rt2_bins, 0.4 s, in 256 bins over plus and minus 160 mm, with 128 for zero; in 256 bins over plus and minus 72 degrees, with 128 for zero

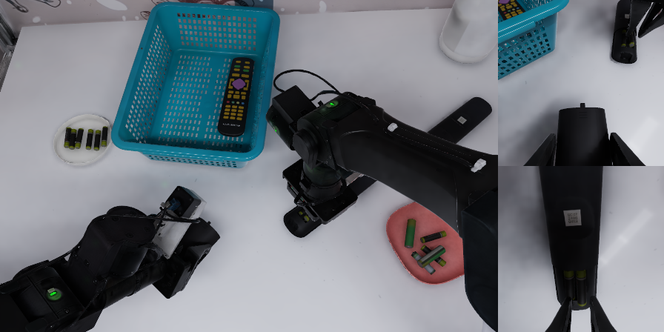R 294 -92 49, -1 0 -100, -79 -61 1, 16. L 223 102 83, 56 -48 -68, -65 -76 1, 48. Camera 10 -15 724, 47 4 -88, 3 -100 -3

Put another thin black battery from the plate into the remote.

0 125 130 125 128 128 129 243 128 128 128 128 128 128 121
